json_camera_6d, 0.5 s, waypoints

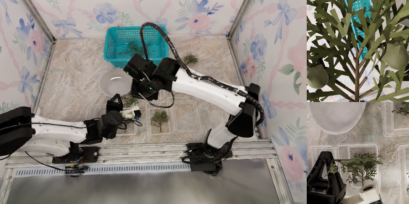R -60 -32 713, -37 18 91, 92 19 34, 31. L -163 -23 797, 5 -79 62, -25 59 77, 7. Camera 838, 0 -46 -89
{"right": {"position": [-0.060, -0.032, 0.713], "rotation": [0.111, -0.964, 0.240, 0.923, 0.190, 0.335], "gripper": 0.031}, "left": {"position": [-0.163, -0.023, 0.797], "rotation": [0.967, 0.196, 0.166, -0.251, 0.588, 0.769], "gripper": 0.007}}

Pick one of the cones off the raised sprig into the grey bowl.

{"right": {"position": [-0.064, -0.028, 0.710], "rotation": [0.103, -0.961, 0.258, 0.926, 0.187, 0.327], "gripper": 0.030}, "left": {"position": [-0.158, -0.023, 0.794], "rotation": [0.971, 0.193, 0.143, -0.230, 0.571, 0.788], "gripper": 0.000}}
